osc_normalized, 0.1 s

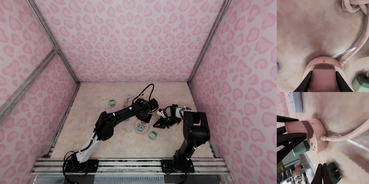R 252 -180 49, -6 82 -57, 4 -57 -82, 0. L 297 -99 60, 13 -3 -99, -43 -90 -3, 39. Camera -114 -64 891, 64 1 -77, 0 -100 -1

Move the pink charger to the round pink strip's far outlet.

[0.000, 0.000, 0.000, 0.000, 0.000, 0.000, 1.00, -0.001, -0.005, 0.018, -0.011, -0.010, 0.000, -0.38]
